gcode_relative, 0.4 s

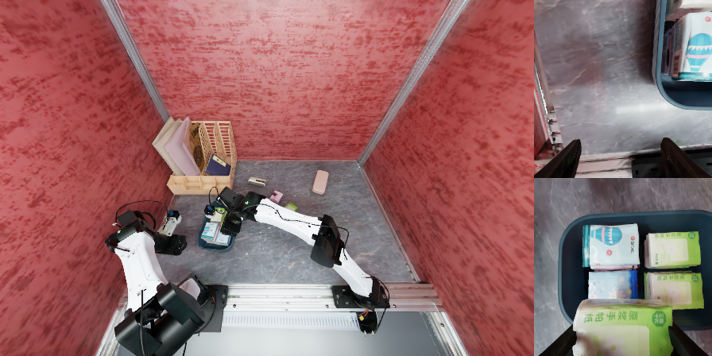R 238 219 129, 6 48 -87, 99 -14 -1, 65. L 156 409 131, 24 -3 -97, -10 -99 1, 70. Camera -50 58 797, 63 -1 -77, 0 -100 1

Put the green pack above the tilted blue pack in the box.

T1 G91 G1 X-2.3 Y10.8 Z1.6 A0.0 B0.0 C0.0 S61.7
T2 G91 G1 X0.4 Y0.4 Z0.5 A0.0 B0.0 C0.0 S71.4
